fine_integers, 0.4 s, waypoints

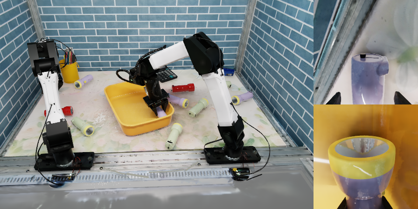R 250 -54 38, 7 -22 -97, 35 -91 23, 36. L 465 500 32, 0 28 -96, 49 -84 -25, 63. Camera -596 13 664, 82 -5 -57, -6 -100 1
25046,-5356,3778,28580,5297,463,3579,46452,50012,3249,-27719,-7216,-1041,6266

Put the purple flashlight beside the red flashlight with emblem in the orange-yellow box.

25103,-5933,3192,28486,5118,450,0,46055,49934,2771,-27851,-7194,-847,6200
